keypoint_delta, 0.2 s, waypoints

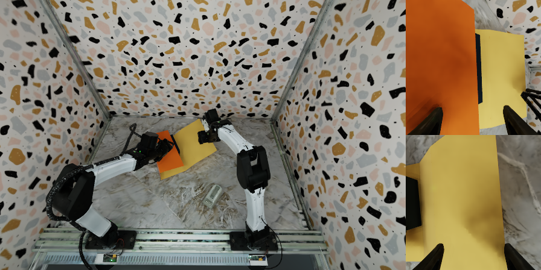R 31 766 598, -27 88 39, 94 15 31, 70. L -170 762 531, 37 65 67, 68 -68 29, 70. Camera 879, 2 77 63, 100 -2 0

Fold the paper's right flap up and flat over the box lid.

R450447474461469487459503497 L497520496495520492490510482
